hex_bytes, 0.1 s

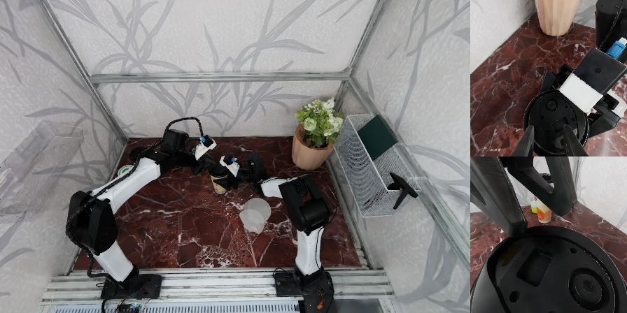R -73 753 521, -92 27 29, 30 0 95, 79. L -100 669 521, 73 58 36, 44 -1 -90, 29. Camera 894, -1 77 63, 100 1 0

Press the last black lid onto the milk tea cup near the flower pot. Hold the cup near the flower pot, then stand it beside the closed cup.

8008008008008008002CF7D580081E800800800B43
